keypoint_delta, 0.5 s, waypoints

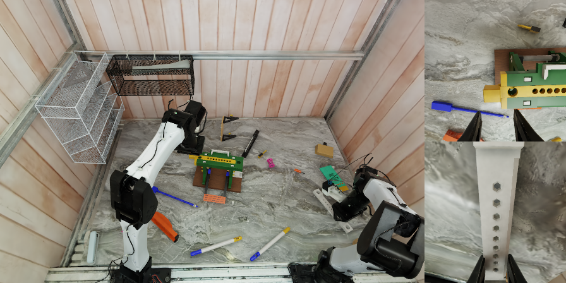R 483 843 321, -1 100 -2, 90 2 43, 24. L -74 699 517, 5 96 26, 99 -1 -17, 37. Camera 887, 0 78 63, 100 0 0

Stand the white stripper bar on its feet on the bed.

R493488501515500519471499499 L503496497509497498518504492
